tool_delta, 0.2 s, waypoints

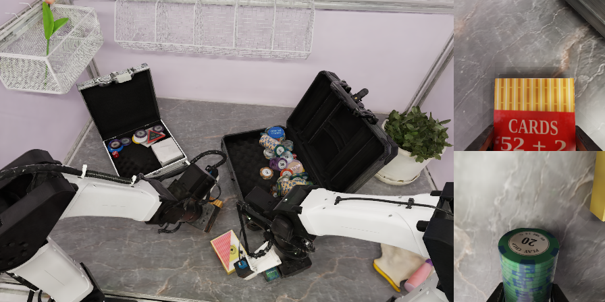R 133 686 251, 6 100 -2, -35 4 94, 38. L -63 697 395, 24 86 44, 87 1 -49, 64. Camera 721, 0 75 66, 100 0 0

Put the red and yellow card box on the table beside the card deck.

R509505498497505500482 L503504501498503500490
